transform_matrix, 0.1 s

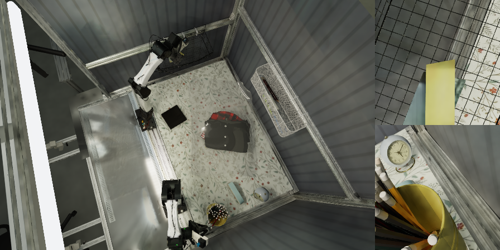R 101 -508 200, 89 -24 -39, -38 -86 -34, 21. L 331 496 346, 42 40 -81, 33 -90 -28, 69. Camera 103 -252 1375, 11 27 -96, 93 -37 0
right matrix: 0.255 -0.382 0.888 0.101 -0.450 -0.860 -0.240 -0.508 0.856 -0.339 -0.392 0.200; gripper: 0.021
left matrix: 0.846 0.326 0.421 0.331 0.148 -0.903 0.403 0.496 0.512 -0.278 -0.813 0.346; gripper: 0.069

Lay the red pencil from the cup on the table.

right gripper: 0.020
left matrix: 0.848 0.326 0.419 0.329 0.148 -0.903 0.403 0.495 0.510 -0.280 -0.813 0.347; gripper: 0.040
